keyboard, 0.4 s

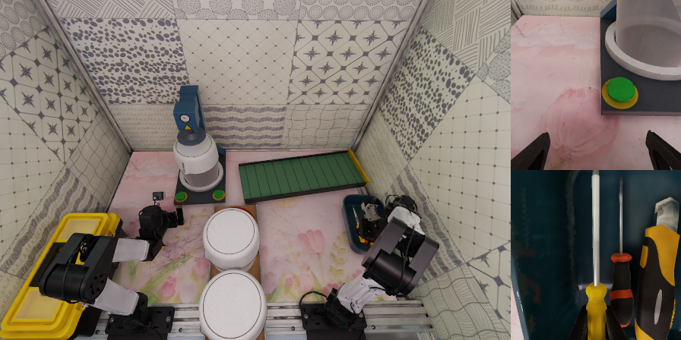R 415 841 380, -15 95 27, 98 17 -5, 17. L -340 833 473, -8 49 87, 100 0 9, 92. Camera 889, 1 77 63, 100 -1 0

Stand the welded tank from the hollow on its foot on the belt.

R> z12
